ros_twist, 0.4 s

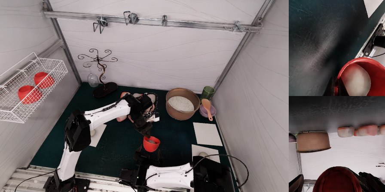R 185 -85 112, 94 -11 -33, 13 99 6, 94. L 250 -67 133, -30 -48 -83, -60 -58 55, 7. Camera -91 -58 804, 69 4 -72, 10 -99 4

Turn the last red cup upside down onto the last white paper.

right_twist: {linear: {x: 0.020, y: -0.004, z: -0.008}, angular: {x: 0.01, y: 0.00, z: 0.00}}
right_gripper: {position: 0.094}
left_twist: {linear: {x: 0.000, y: 0.000, z: 0.000}, angular: {x: 0.00, y: 0.00, z: 0.00}}
left_gripper: {position: 0.000}
